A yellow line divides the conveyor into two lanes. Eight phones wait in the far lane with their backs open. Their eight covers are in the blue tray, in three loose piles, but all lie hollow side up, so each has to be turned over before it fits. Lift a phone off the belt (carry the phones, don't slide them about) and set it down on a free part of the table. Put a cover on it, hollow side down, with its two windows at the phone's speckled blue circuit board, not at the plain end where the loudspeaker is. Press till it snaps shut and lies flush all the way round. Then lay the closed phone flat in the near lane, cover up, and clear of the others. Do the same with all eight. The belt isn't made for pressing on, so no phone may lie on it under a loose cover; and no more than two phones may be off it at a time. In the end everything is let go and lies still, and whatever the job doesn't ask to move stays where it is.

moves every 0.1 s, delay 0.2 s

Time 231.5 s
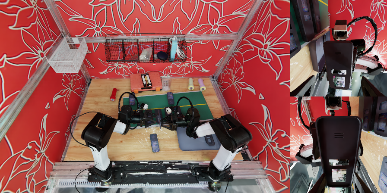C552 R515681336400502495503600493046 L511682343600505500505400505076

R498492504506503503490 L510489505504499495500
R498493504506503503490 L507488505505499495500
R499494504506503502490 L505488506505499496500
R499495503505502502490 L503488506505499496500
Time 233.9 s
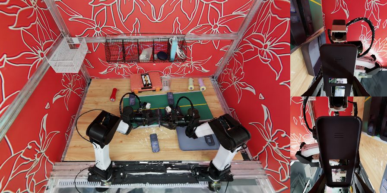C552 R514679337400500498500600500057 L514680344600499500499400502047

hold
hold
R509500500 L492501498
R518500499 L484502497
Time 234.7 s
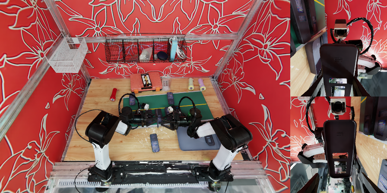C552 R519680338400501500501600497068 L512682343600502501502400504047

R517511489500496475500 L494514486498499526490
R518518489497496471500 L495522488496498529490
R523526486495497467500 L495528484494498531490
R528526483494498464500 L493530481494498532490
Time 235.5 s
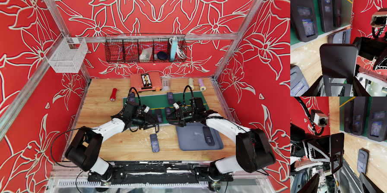C552 R529679338410544500544590505068 L511686335588548502548412505047

R534519480496497466500 L488517484498497531490
R533514482498497467500 L488515485498496531490
R533511484499498468500 L487515485498496531490
R532510484499497468500 L486517485498495531490
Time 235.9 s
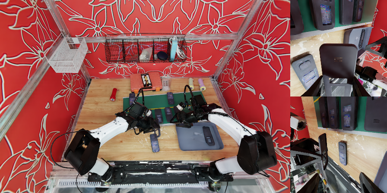C552 R538683335429570498570571505068 L510690329571571502571429506047

R532509485499498468500 L485520485497494532490
R532508486499498468500 L484522485496493533490
R531508487499498470500 L484521487496493533490
R531507488498499472500 L483518488496492533490
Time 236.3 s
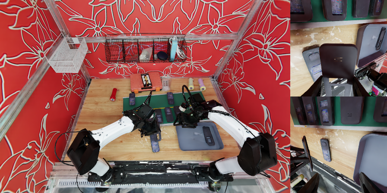C552 R545685333452588498587548508068 L510692324549587502587451506047

R528506489498500475500 L482516489496492533490
R525505490498500478500 L481515489497492533490
R522505491497500480500 L480514490497493530490
R520505492497501482500 L478512491497493528490
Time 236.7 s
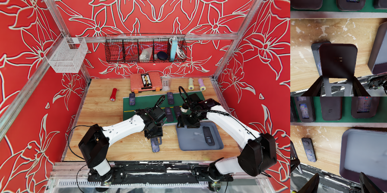C552 R551686331473596500596527511068 L511696321524597501597476509047

R518505493497501483500 L479513491498494521490
R518506492497501484500 L480514490498495515490
R517505492496501484500 L482514490499496510490
R517504493497501485500 L484516492498496508490
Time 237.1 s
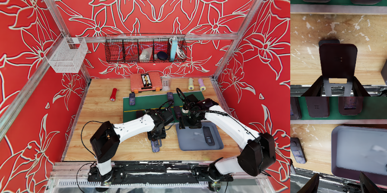C552 R554686330484599501598516511068 L510698319508600501599492511047

R514503494497501488500 L486516494498497507490
R512503494497500491500 L490514497499497505490
R509502494496500493500 L491515498499497505490
R507502494496500495500 L490517497499497505490
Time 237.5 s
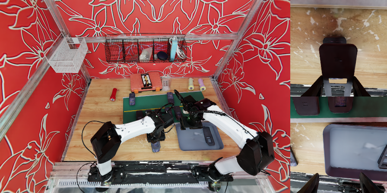C552 R557687330494600501599505511068 L508701317505600501599495512047

R506502494496500496500 L490517497499498506490
R505502494496500496500 L490517497499498506490
R505502495497500496500 L490514498499498506490
R503501497498500497500 L490512498499498505490
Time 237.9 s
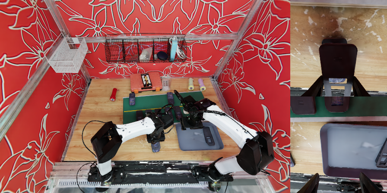C552 R558687329497600500599503511068 L508704317505600501599495512047

R502500498 L489510497499498505490
L489509497498498505490
L489508497498498506490
L489507497498498506490
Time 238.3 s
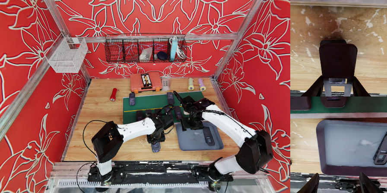C552 R559687328499600498599501511068 L509705317505600501599495512047

L490506497499498505490
L491505497499498504490
L493502497499498503490
L496500499
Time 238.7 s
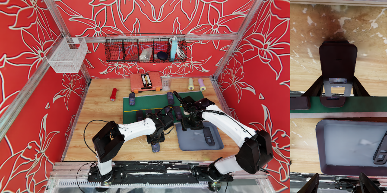C552 R559687328500600498599501511068 L507707317502600501599498514047

L498500500
hold
hold
hold
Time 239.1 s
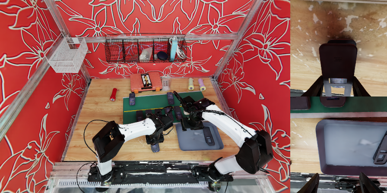C552 R559687328500600498599501511068 L506707316500600500599500515047

L504500500
L507501499
L507502500
L507501500
L507500502
L507500502
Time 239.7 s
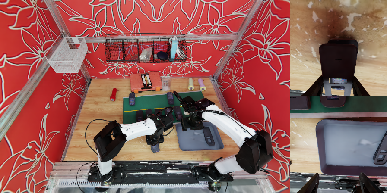C552 R559687328500600498599501511068 L506708316498600499599502515047

L507502502
L506504502
L506506501
L505507501
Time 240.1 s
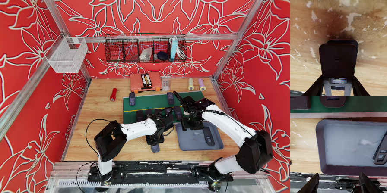C552 R559687328500600498599501511068 L506709316499600499599501515047

L503510500501500499490
L501512499500500500490
L498514498499500502490
L496515497499500503490
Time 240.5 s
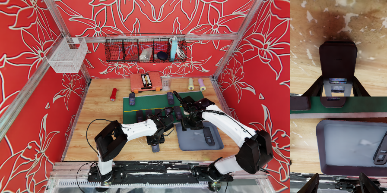C552 R559687328499600498599501511068 L507710316500600500599500515047

L496516497498500503490
L494518496498500504490
L492521495497500505490
L490524494497500505490
L489526493496500506490
L488526492496500506490
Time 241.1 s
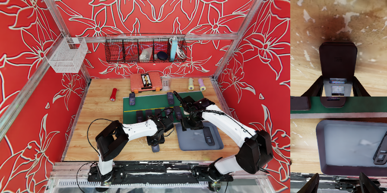C552 R559687328499600498599501511068 L507712316499600500599501516047

L486529491496500507490
L485532490495500508490
L483535490495500509490
L483538489494500509490
L481541488494500510490
L479544487493500511490
L477546486493500512490
L476547485492500512490
L475550484492500513490
L473553483492500514490
L472556483491500515490
L470559482490500516490
L469562481490500516490
L469562481490500516490
L469562481490500516490
L500500500500500500490
hold
L499503499
L498507499
L498506499499500501522
L498506499499500501522
L498507499499500501520
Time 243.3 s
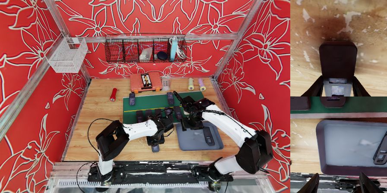C552 R559687328499600498599501511068 L507712316499600500599501516047

L499504499
hold
L503499501
L503499501
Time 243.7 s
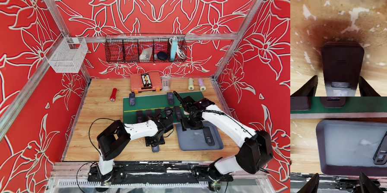C552 R559687328499600498599501511068 L506714315497600498599503516067

L502499501
L502491501
L501482500
L501468500
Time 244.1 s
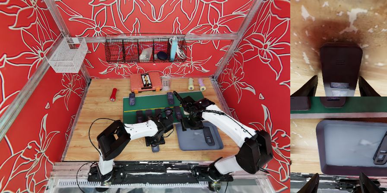C552 R559687328499600498599501511068 L506714315498600499599502516067

L502454501
L500445506
L495443509
L486452517501501500500
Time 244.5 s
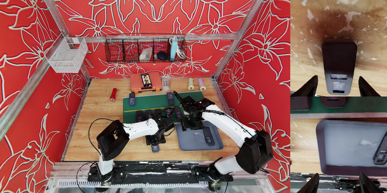C552 R559687328499600498599501511068 L508706316498600499599502516067

L479463525502502502500
L474475532503503502500
L474482536505504502500
L476486538506505501500
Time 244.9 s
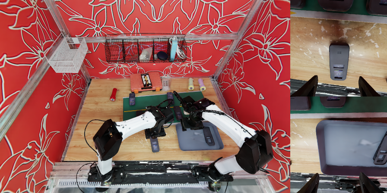C552 R559687328499600498599501511068 L504696324498600500598502518067

L478488540506506500500
L481489542506506500500
L482491543507506499500
R492502498499500500496 L483494544507506500500
